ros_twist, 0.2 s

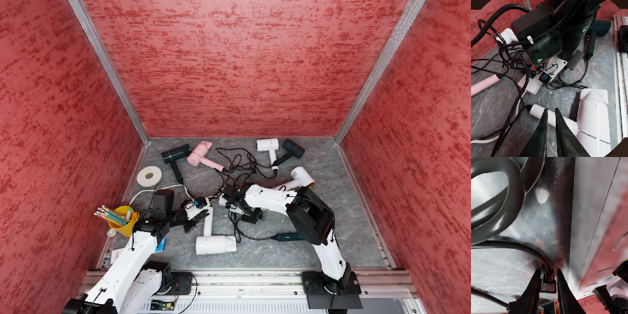R 261 -43 17, 15 -27 -95, 94 -26 22, 24. L 219 158 140, 38 -74 -56, -91 -39 -10, 13. Camera -90 44 877, 62 0 -78, 0 -100 0

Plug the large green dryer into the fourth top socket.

right_twist: {linear: {x: -0.003, y: -0.007, z: 0.005}, angular: {x: 0.01, y: -0.01, z: 0.01}}
right_gripper: {position: 0.021}
left_twist: {linear: {x: 0.000, y: 0.000, z: 0.000}, angular: {x: 0.00, y: 0.00, z: 0.00}}
left_gripper: {position: 0.013}
